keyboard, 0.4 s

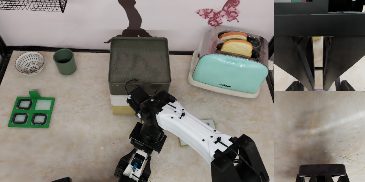R 31 792 272, -19 96 -20, 90 9 -44, 13. L 27 799 258, 40 23 89, 90 10 -43, 49. Camera 867, 1 84 54, 100 -2 0

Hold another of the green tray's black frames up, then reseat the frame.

R> x13 L> x15
